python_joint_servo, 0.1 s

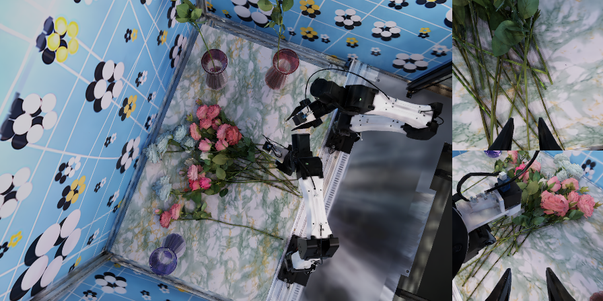R joints 5 55 57 -52 -32 -34, 242 -192 234, 49 58 -65, 77 -64 1, 35. L joints -65 118 107 -70 -14 -55, 221 -72 128, 28 -4 -96, -15 -99 0, 25. Camera 405 40 1210, 2 -6 -100, -93 -36 0
right.servo_j([0.095, 0.959, 0.986, -0.905, -0.563, -0.589])
right.gripper.move(0.035)
left.servo_j([-1.129, 2.064, 1.876, -1.219, -0.241, -0.965])
left.gripper.move(0.025)

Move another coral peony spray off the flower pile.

right.gripper.move(0.036)
left.servo_j([-1.129, 2.064, 1.874, -1.219, -0.242, -0.968])
left.gripper.move(0.024)
